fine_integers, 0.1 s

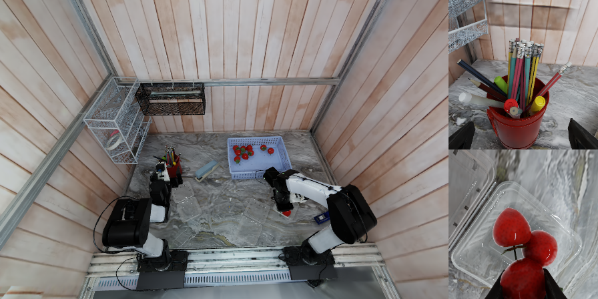R 203 -236 49, -4 -21 -98, -100 -5 5, 35. L 377 316 130, 98 6 -17, 7 -100 4, 94. Camera -125 51 900, 63 -2 -78, -3 -100 -1
20333,-23581,4892,21451,-20318,1710,3515,37671,31561,13032,-23895,-1198,-20072,9400

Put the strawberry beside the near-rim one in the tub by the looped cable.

20753,-23540,4412,21470,-20236,1793,4858,37677,31563,13049,-23888,-1197,-20078,9400
